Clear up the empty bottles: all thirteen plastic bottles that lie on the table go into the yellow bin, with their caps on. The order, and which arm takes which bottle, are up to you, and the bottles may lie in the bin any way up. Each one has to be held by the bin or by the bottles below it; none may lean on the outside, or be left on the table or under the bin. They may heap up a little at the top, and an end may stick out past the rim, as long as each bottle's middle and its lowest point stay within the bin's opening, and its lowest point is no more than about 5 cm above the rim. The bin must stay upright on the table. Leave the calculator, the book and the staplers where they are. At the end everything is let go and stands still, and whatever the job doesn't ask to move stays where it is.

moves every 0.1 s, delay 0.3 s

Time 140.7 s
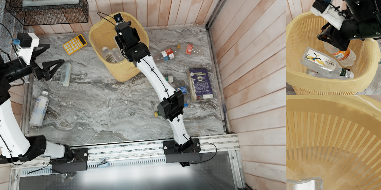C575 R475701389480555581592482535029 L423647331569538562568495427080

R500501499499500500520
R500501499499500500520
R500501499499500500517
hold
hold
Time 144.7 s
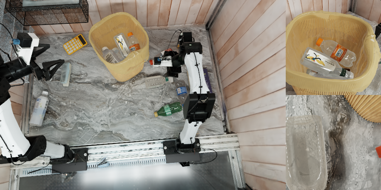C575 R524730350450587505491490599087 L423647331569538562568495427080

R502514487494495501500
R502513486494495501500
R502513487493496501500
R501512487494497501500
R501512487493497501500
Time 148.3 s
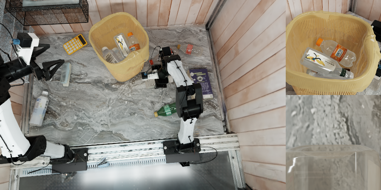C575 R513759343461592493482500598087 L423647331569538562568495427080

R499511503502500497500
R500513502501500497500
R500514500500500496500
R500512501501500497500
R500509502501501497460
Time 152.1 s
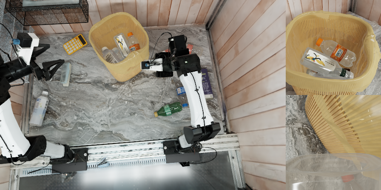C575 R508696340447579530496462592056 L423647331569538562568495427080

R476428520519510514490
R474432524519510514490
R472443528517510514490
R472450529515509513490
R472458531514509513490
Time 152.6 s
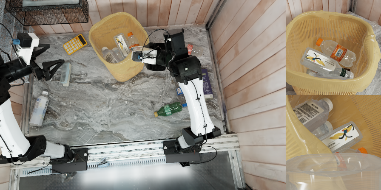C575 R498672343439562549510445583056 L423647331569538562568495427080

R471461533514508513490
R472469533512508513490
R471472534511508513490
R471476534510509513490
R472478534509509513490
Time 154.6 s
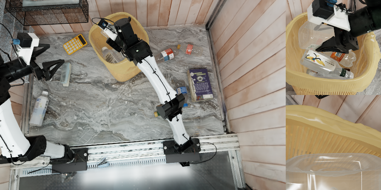C575 R461693378449556565563474573056 L423647331569538562568495427080

R505511509493512506490
R505507508496510505490
R504508509496510504490
R504505509498508503490
R504505509498507503490
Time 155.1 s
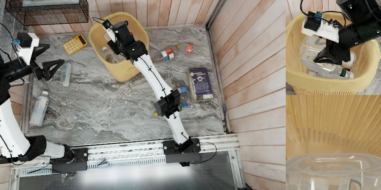C575 R462707380456566561574489566056 L423647331569538562568495427080

R503500508500506503490
R503495508501505503490
R503495509502505502490
R503495509502504502490
R503495509502504502490
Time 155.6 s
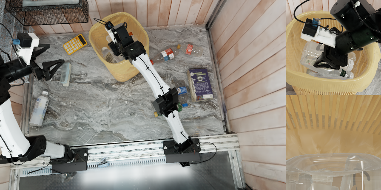C575 R462713380459570558578494562056 L423647331569538562568495427080

R503493509503504502490
R503490509503504503490
R503488509504503503490
R502488509504503503490
R502488509504502502490
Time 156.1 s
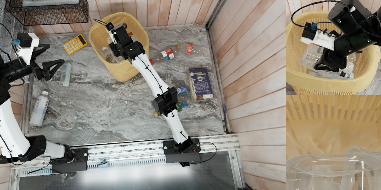C575 R463717380461573556580496560056 L423647331569538562568495427080

R502488509505502502490
R502487509505502502490
R502487508505502502490
R500487506504501502490
R499488505504501502490
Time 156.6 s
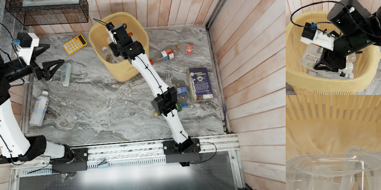C575 R462717381461573557580497559056 L423647331569538562568495427080

R499490503503500502490
R500498502
hold
hold
R501502499
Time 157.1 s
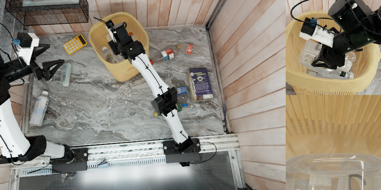C575 R462713382460569560581496559056 L423647331569538562568495427080

R501502499
R501502499
hold
hold
R500498499
R500497499
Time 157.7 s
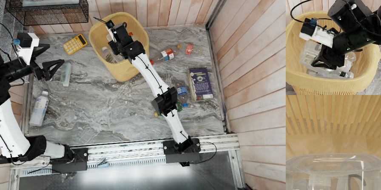C575 R462714383461570560581496558056 L423647331569538562568495427080

R500497499
R500497499
R501497499
R500497499
R500498499
R500498499
R500498499500500500523
R500497499500500500523
R500498499500500500518
R500498499
R500498499
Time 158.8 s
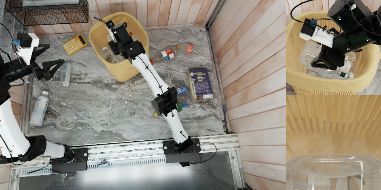C575 R462714383461570560581496558068 L423647331569538562568495427080

R500498499
R503487497501503502500
R505476495501506504500
R510464492502510507500
R514455491503513509500
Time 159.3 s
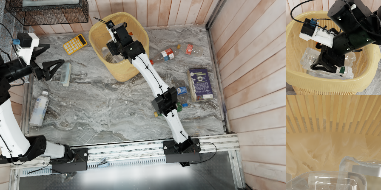C575 R462715382461570560581496558077 L423647331569538562568495427080

R520452491503515510500
R522458491501516509500
R526468493499517509500
R530476495497518509500
R535478497496520510500
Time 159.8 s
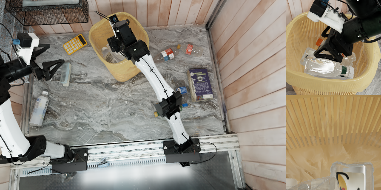C575 R467699380461563567587502549077 L423647331569538562568495427080

R540477498496521511500
R545482500495522511515
R546486501494522512515
R545494502492522513509
R545500503491522513500
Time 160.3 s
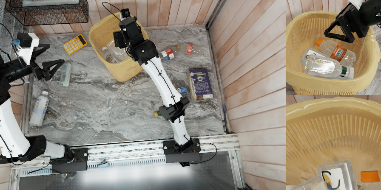C575 R477686378468560573594514530081 L423647331569538562568495427080

R543509505489522513500
R542514505488522513500
R540519505487522513500
R538520504488522513500
R537523504488522513500
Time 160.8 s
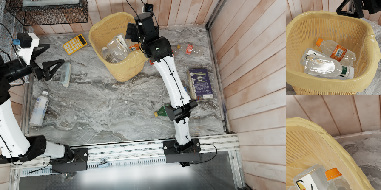C575 R495682380478562576595530503092 L423647331569538562568495427080

R536526504487522512500
R535532503486522511500
R534536504485521511500
R531542505485521509500
R530548506484521508500
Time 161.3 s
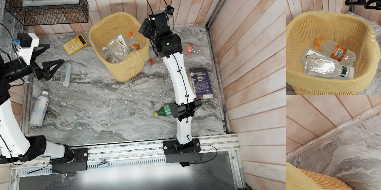C575 R511687382489568572586543473092 L423647331569538562568495427080

R527555506483520506500
R526560506482520505500
R524562504482520502500
R523565502481520500500
R519566499481519498500
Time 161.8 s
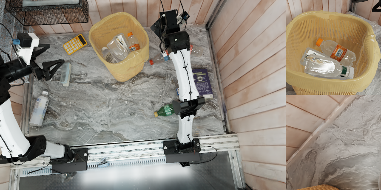C575 R524695383497576565570548447092 L423647331569538562568495427080

R517566497482518497500
R514565495483517495500
R512563494483515494500
R510554495485512494500
R508552494486509494500
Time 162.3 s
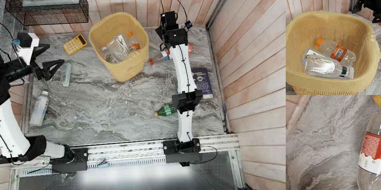C575 R530711384507586551556539427092 L423647331569538562568495427080

R506544494488508494500
R505540494489507494500
R504539494489505494500
R502539494489504495500
R502533495491503495500
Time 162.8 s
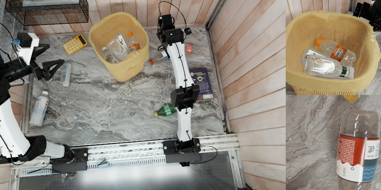C575 R532723383515590540547529417092 L423647331569538562568495427080

R501531495492503495500
R501532494491502495500
R501534494491502494500
R501537494490502494500
R502535493490501494500
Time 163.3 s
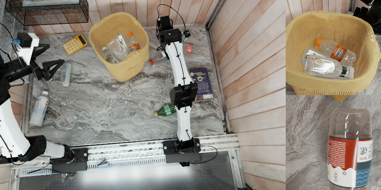C575 R532728383517592536544525414092 L423647331569538562568495427080

R502532493491501495500
R503529493491501495500
R503527494492501495500
R503525494492501495500
R503525494493501495500
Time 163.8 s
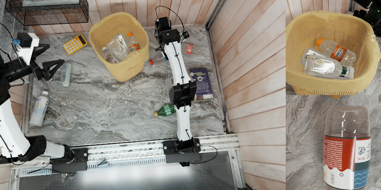C575 R532731382518592534544523413092 L423647331569538562568495427080

R502521495493501496500
R501513496496500498500
R501505498
R501498499
R501496500
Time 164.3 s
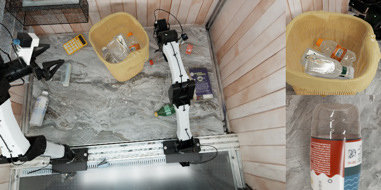C575 R532738381522594527544515412092 L423647331569538562568495427080

R500494501
R500492502
R500491502
R500491501
R500491501
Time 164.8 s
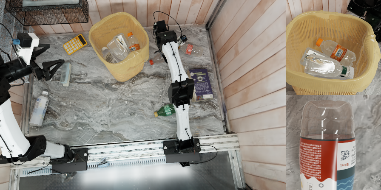C575 R533740380523594525544513411092 L423647331569538562568495427080

R500492501
R500495500
R500498500
hold
hold
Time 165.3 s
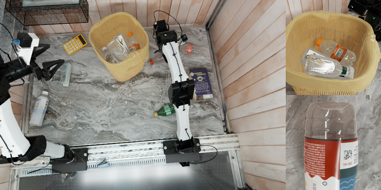C575 R533738381522594527544515412092 L423647331569538562568495427080

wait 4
R507506508503502496500
R514510517507503493500
R521511526512505489500
R524509533516506487500
R523512530516506486500
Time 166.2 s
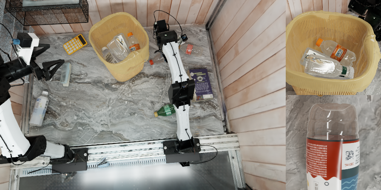C575 R533738381523593528544516412092 L423647331569538562568495427080

R520517525514506486500
R514524518509503489500
R508525515506502492500
R505519513504501495500
R505522510501500496500
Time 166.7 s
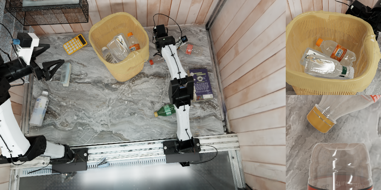C575 R539748388537586536542519411092 L423647331569538562568495427080

R507529507498500497500
R507535504496500497500
R507535502495500497500
R508535500494500497500
R507532500495500497500
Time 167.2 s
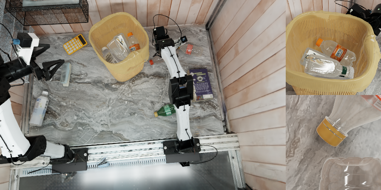C575 R540750391540582542542524412092 L423647331569538562568495427080

R506531500495499497500
R506530499495499497500
R506531499494499497500
R506531499494500497500
R506530499494500497500
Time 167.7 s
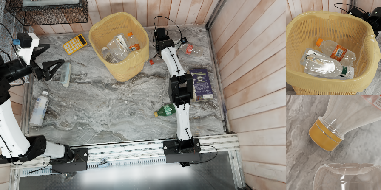C575 R541755392540582540541523412092 L423647331569538562568495427080

R505526499495500497460
R504521500496500497460
R504518500497500498465
R504518500497500498481
R504518500496500498482
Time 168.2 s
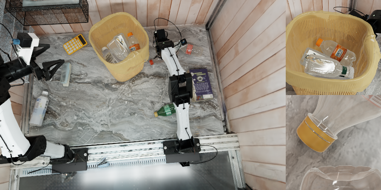C575 R542758391541583538541521411067 L423647331569538562568495427080

R504517500496500498482
R504516499497500498482
R503515496496500498490
R501513495496499499490
R501512495496500499490
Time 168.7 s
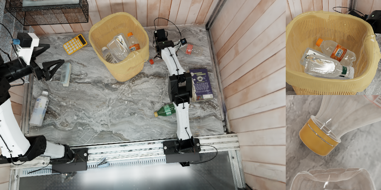C575 R542759393542582539542521411058 L423647331569538562568495427080

R501512495496500499490
R501512495496500499490
R500512494496500500490
R500512494496499500490
R500512494496499500490
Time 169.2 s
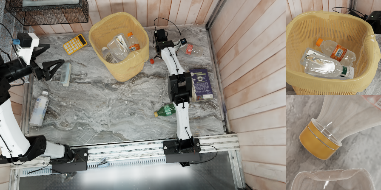C575 R543760393543582539542520411058 L423647331569538562568495427080

R496496487495499500490
R492480479493498499490
R495467478491491497490
R502454478490485494490
R504436481494480495490
R506418487500479497490
R502423495505484500490
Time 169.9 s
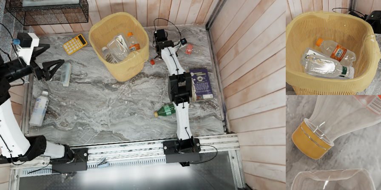C575 R544760390544583535545513412058 L423647331569538562568495427080

R500419499509485501490
R496422497509484501490
R490420495510481502490
R487411496513480503490
R488425497512485503490
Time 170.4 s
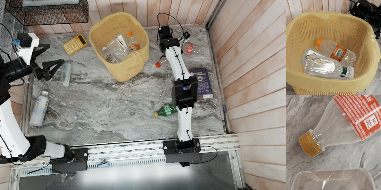C575 R546743386542582539562505422058 L423647331569538562568495427080

R486425498514485503490
R484424498515484504490
R480414498517482505490
R483421499517486505490
R481413499520485505490
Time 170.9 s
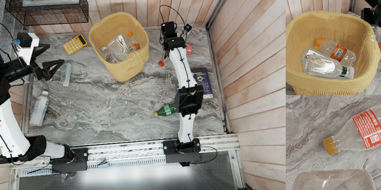C575 R544726385534580550575509435058 L423647331569538562568495427080

R485430498517489505490
R481423498519487505490
R484431499517489505490
R480418498521487505490
R482425497519489505490
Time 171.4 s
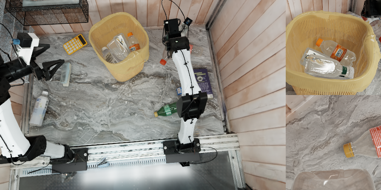C575 R541712385525576560583514447058 L423647331569538562568495427080

R478414495522487506490
R480424496520490506490
R476415494522487506490
R479425494520490506490
R474416493523488506490
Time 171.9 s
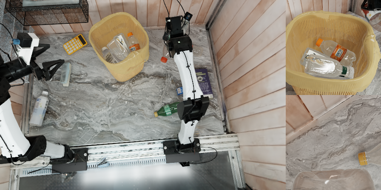C575 R538702386518571568588519456058 L423647331569538562568495427080

R479425492521490505490
R474414491524488506490
R479423491521490506490
R483429490519492506490
R477423489522490506490
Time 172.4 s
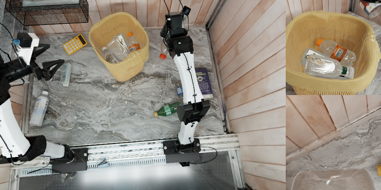C575 R532691387510564576591524467058 L423647331569538562568495427080

R480430489520491505490
R471415489525488506490
R477420487523490506490
R483426487521492506490
R478421486523491506490
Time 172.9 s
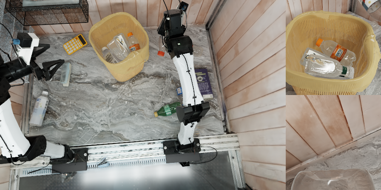C575 R528684388505558581593527475058 L423647331569538562568495427080

R480427486521492506490
R482431486520493506490
R476424486522491506490
R481430486520492505490
R470419487525489505490
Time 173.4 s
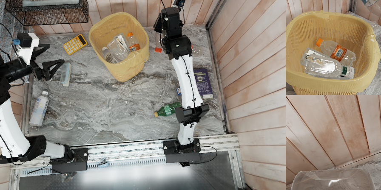C575 R522674388499550587594530484058 L423647331569538562568495427080

R461421489526488505490
R467432489522489504490
R465435491523490504490
R465441493522490503490
R458447495522490502490
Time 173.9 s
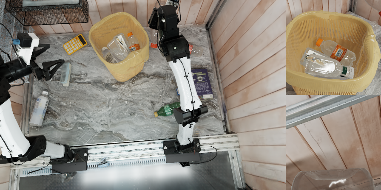C575 R513660388491535593594533497058 L423647331569538562568495427080

R452450494522490501490
R453457493520491500490
R457461494518492499490
R462468495516493498490
R465474496514493497490
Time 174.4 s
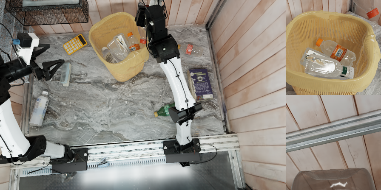C575 R499656389483525595595530510058 L423647331569538562568495427080

R469482495512493495490
R471487496510492494490
R473493495508492492490
R474500496506491491490
R476506495504490489490
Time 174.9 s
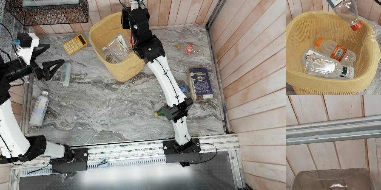C575 R484662392477522595596519519058 L423647331569538562568495427080

R477508494503489489490
R477509492503488489490
R477511491502487489490
R476512490501486489490
R477508490502486490490
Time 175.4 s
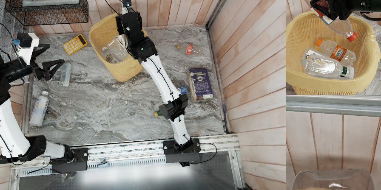C575 R477675394475531592597502525058 L423647331569538562568495427080

R481499490503488494490
R482498490502489495490
R483495491502490497490
R483496491502491498490
R484492491502492499490
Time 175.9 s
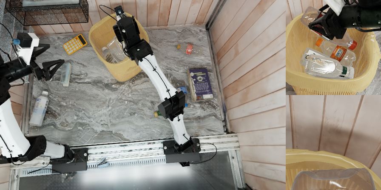C575 R473689393473541587593486535058 L423647331569538562568495427080

R485489490502492500490
R486487491503492501490
R487484491503493502490
R487483492503493503490
R487481492504494504490
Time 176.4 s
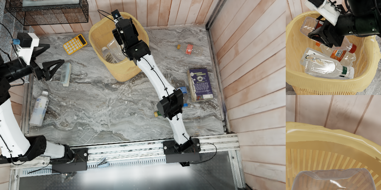C575 R471697393472547584589480541058 L423647331569538562568495427080

R487483492503494504490
R487484492503494503490
R487482493503494504490
R487481492504495504490
R488479492504495505490
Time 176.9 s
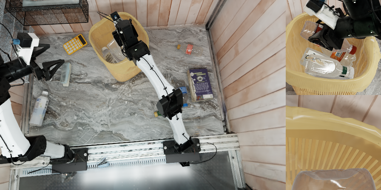C575 R471700393472549582588479543058 L423647331569538562568495427080

R488476492504495505490
R488473493505495506490
R488472493505495506490
R488472493505495506490
R490472494505496505490
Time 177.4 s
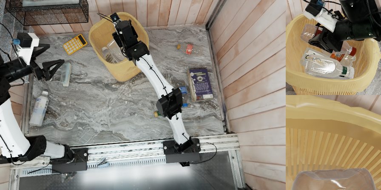C575 R471702393472551581587478544058 L423647331569538562568495427080

R493472495506497505490
R497473497506499504490
R501477498505500503490
R503481498504500502490
R503485498503501502490
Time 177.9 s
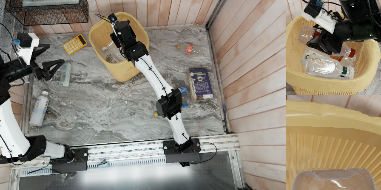C575 R467701391467550580586480547058 L423647331569538562568495427080

R502491499
hold
R501506501
R501509501
R500509501
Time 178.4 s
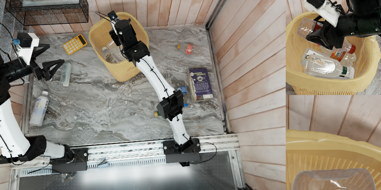C575 R467694391465544583586480547058 L423647331569538562568495427080

R500508501
R500508501
R500508501
R500508500
R500508500
R500508501
R500508500
R500507501
R500507501
R500505501
R500504501
R500504501
R500504501499500500526
